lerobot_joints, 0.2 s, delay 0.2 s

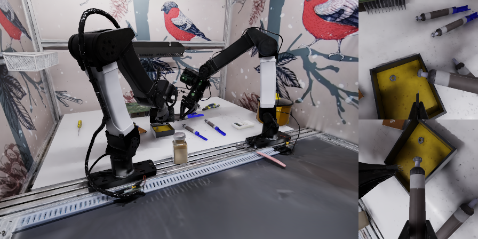R joints 40 99 62 -32 -25 7, 240 -7 81, -2 56 -83, 61 -65 -45, 18. L joints -51 78 24 11 -18 -22, 245 82 66, 67 -35 -65, -40 -91 8, 3. Camera -511 336 390, 85 -37 -37, -40 -92 0
{"right_j1.pos": 40.3, "right_j2.pos": 98.6, "right_j3.pos": 61.8, "right_j4.pos": -31.7, "right_j5.pos": -25.0, "right_j6.pos": 7.2, "right_grip.pos": 19, "left_j1.pos": -50.6, "left_j2.pos": 77.6, "left_j3.pos": 24.0, "left_j4.pos": 11.0, "left_j5.pos": -17.5, "left_j6.pos": -21.8, "left_grip.pos": 3}

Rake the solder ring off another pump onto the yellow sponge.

{"right_j1.pos": 40.8, "right_j2.pos": 99.7, "right_j3.pos": 61.5, "right_j4.pos": -32.1, "right_j5.pos": -26.6, "right_j6.pos": 7.8, "right_grip.pos": 0, "left_j1.pos": -50.6, "left_j2.pos": 77.7, "left_j3.pos": 25.1, "left_j4.pos": 11.1, "left_j5.pos": -18.0, "left_j6.pos": -22.1, "left_grip.pos": 0}
